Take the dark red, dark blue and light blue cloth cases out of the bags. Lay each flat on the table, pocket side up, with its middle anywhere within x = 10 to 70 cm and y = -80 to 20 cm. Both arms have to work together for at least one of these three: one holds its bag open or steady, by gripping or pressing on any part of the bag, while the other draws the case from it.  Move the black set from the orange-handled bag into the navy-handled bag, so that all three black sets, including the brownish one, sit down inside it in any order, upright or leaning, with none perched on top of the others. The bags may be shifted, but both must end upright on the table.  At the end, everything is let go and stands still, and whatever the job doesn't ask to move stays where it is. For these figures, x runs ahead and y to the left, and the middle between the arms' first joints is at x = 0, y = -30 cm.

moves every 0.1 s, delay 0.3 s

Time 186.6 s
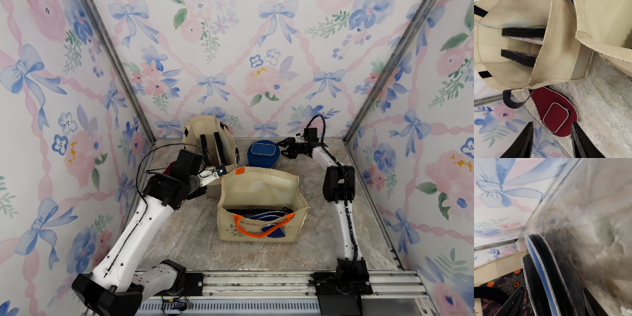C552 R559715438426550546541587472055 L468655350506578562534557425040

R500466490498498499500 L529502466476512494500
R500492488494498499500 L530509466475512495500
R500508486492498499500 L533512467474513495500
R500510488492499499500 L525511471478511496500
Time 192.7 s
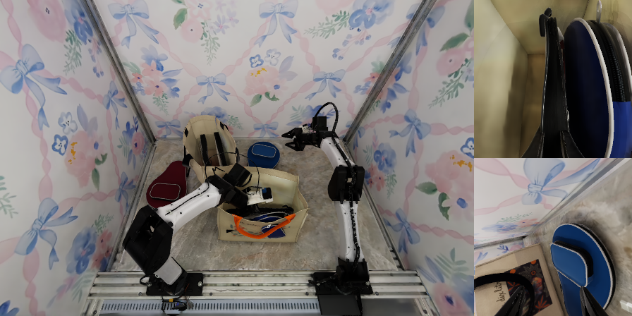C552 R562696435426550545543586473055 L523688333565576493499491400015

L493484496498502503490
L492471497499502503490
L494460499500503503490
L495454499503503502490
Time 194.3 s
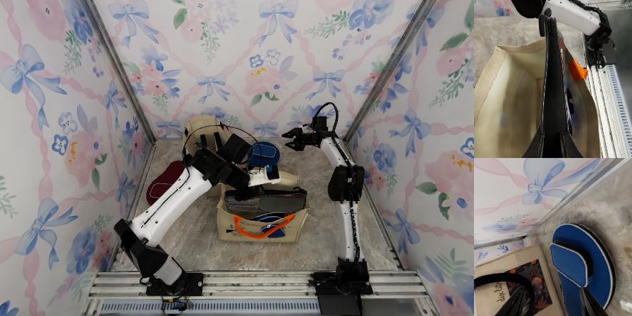C552 R562696435426550545543586473055 L523645330569572497494502400015

L496470498499499501490
L494464497501496497490
L494457497502494494490
L492455504503489492490
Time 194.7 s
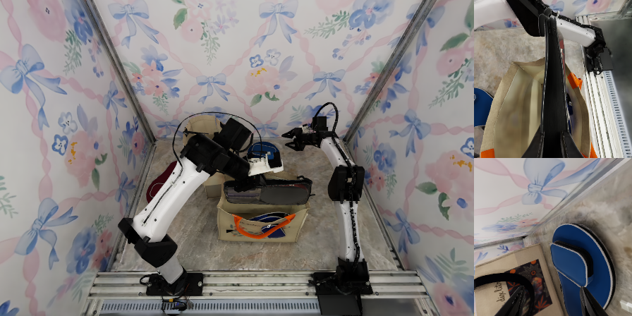C552 R562696435426550545543586473055 L523631330571571500494505400015

L492457511503485490490
L489469521501480492490
L487479531499476494490
L483484543500472495490
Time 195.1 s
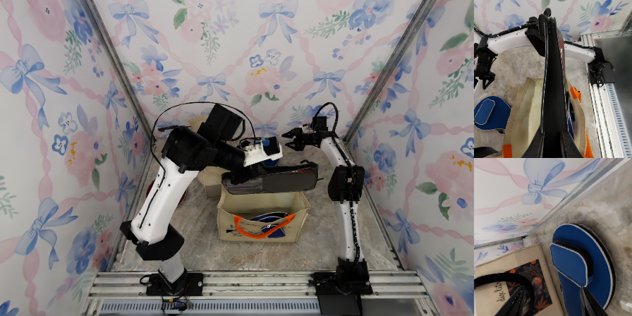C552 R562696435426550545543586473055 L521613329579561508500513401014

L481486550501469495490
L479487556502468495490
L477484556504467495490
L473481555505467494490
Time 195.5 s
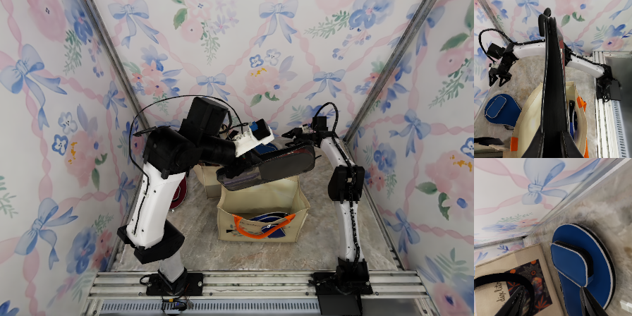C552 R562696435426550545543586474055 L517605333581554522519511402014

L472480556506466494490
L471482559506466494490
L470484560507466494490
L469487562506466494490
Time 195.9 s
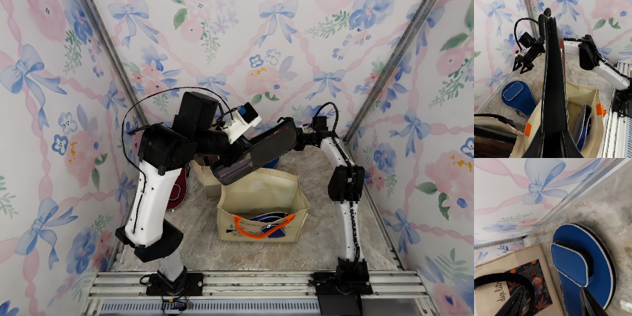C552 R562696435426550546543587474055 L510603344574553541545506411014

L468489563506465494490
L474486548507473496490
L475488549507473496490
L472490552507472496490
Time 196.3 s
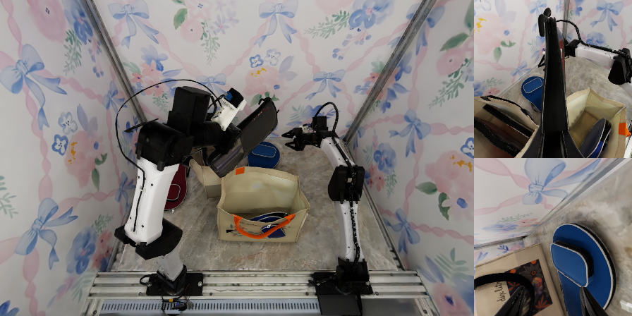C552 R562696435426550546543587474056 L502602356563550560568503426014

L475491545507475497490
L471491548507473496490
L469493550507471496490
L474494545506475497490
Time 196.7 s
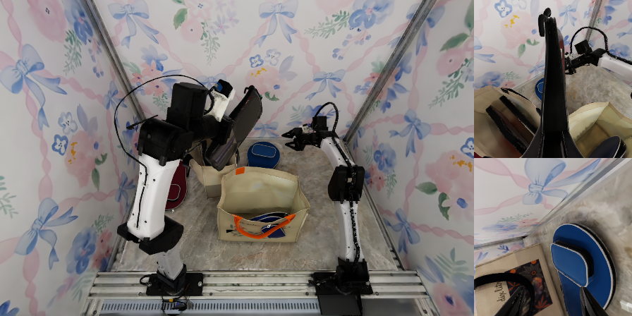C552 R562696435426550546543587474056 L496601365551548571581500441014

L470497549506473497490
L466498550506470497490
L470494541507475497490
L466496543507472497490
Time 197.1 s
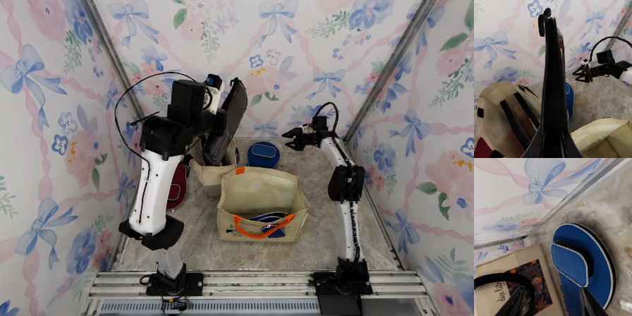C552 R562696435426550546543587474056 L491602374539547579590497457014

L464498544507470497490
L469497539507474498490
L467505541505473499490
L466509539504472499490
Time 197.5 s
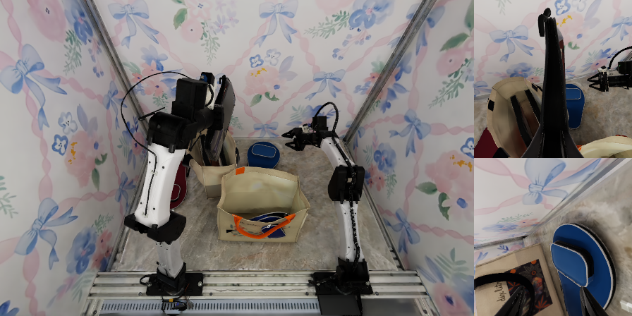C552 R562696435426550546543587474056 L485605382526548584596494474014

L467505534505474499490
L470513532502476501490
L474522531499478502490
L477525528498480503490
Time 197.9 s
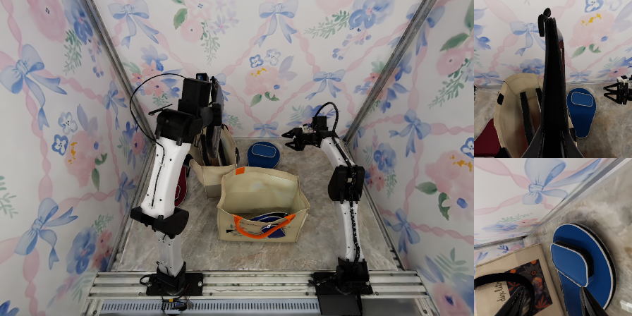C552 R562696435426550546543587474056 L479611390512551585599491491014

L480527524496482504490
L481524519496485505490
L482521516497486505490
L482518513497487506490
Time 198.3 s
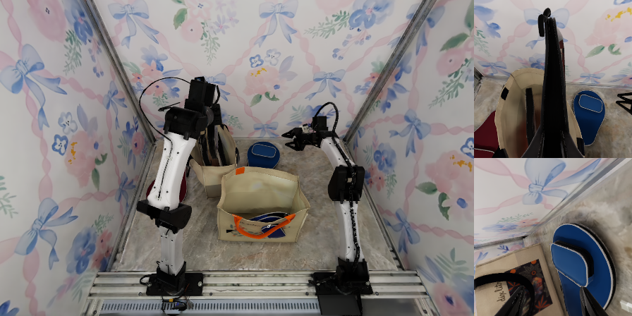C552 R562696435426550546543587474056 L477619396503556583599490504014

L481513511499488506490
L481512511499489507490
L481512510499489507490
L482508510501490507490
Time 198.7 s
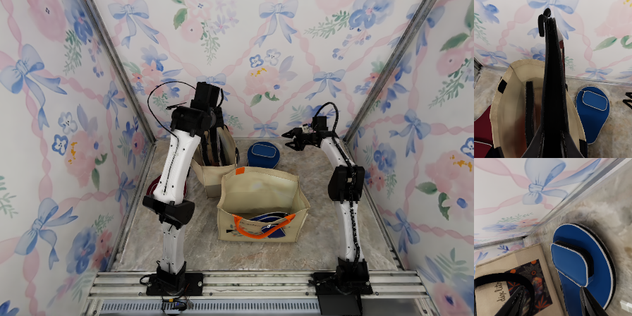C552 R562696435426550546543587474056 L477626399500562579599489508014

L482509511500490507490
L483511512500490507490
L482506511501490507490
L482503510502490507490
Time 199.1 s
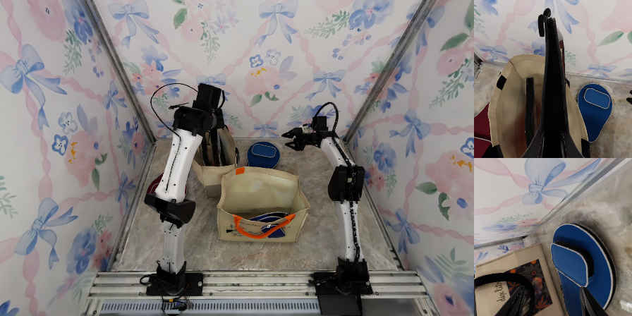C552 R562696435426550546543587474056 L477630399499565576599490510014

L482502510502490507490
L482501509503491507490
L481500508503491507490
L481499507503491507490
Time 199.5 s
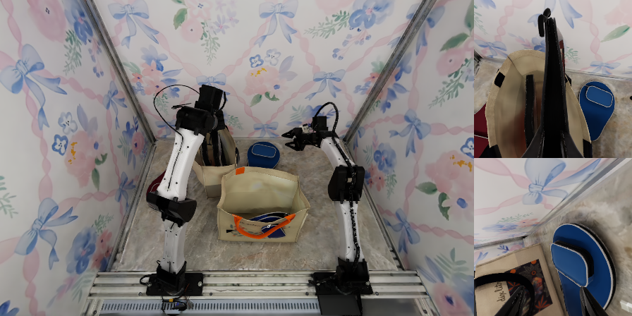C552 R562696435426550546543587474056 L477632400498567575599491511014

L480489506506491506490
L481487506506491506490
L484489505505492505490
L488494504504494505490
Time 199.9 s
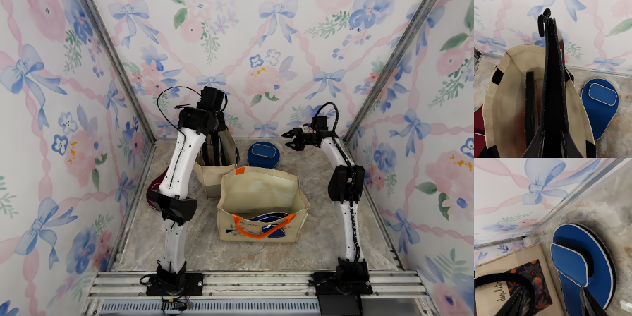C552 R562696435426550546543587474056 L477635401497569573599492512014

L492508502499496505490
L496512501497498504490
L498498498
L498488498503500499490
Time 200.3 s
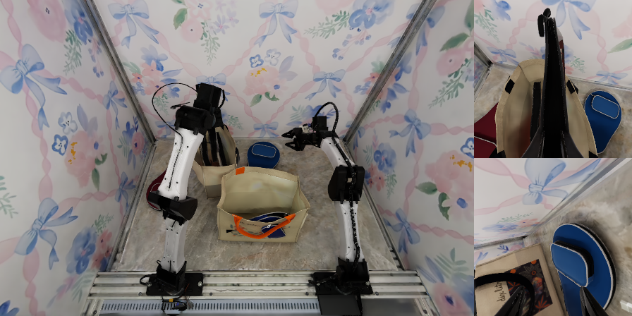C552 R562696435426550546543587474056 L474629402492562578598493516014

L499488498503500499490
L500490498
hold
L501509499497501501490
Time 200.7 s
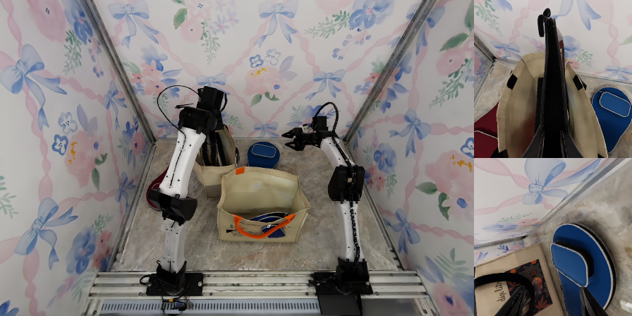C552 R562696435426550546543587474056 L473633403488565575598497519014

L501509499497501501490
L501507499
L501497499
L501493499
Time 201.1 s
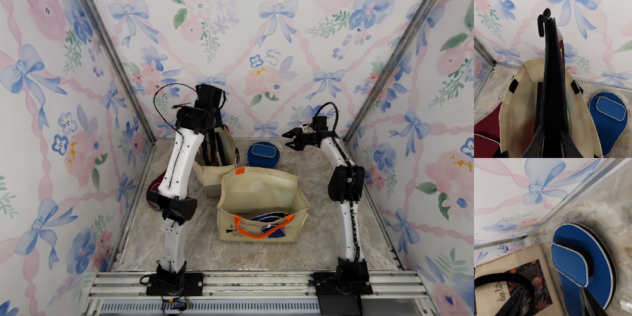C552 R562696435426550546543587474056 L473632402488564576598496519014

L501493499
L500497500501500499490
L500501501500499499490
L501513505497498499490
L502525508494498500490
L503539511491497500490
L503552514488497500490
L503566515488497500490
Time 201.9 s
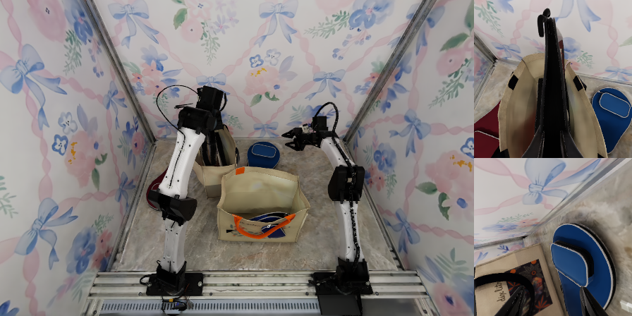C552 R562696435426550546543587474056 L473634402487565575598498519014

L503571514489498500490
L504567510493498499490
L504546508
L502514507506498496490
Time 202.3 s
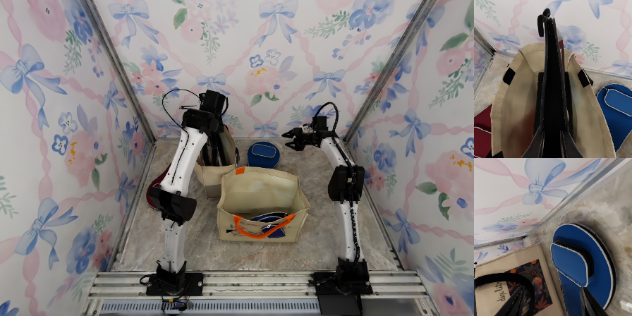C552 R562696435426550546543587474056 L473646404485572568598501521014

L501509507507498496490
L501515507506498497490
L499531504503499498490
L499542502
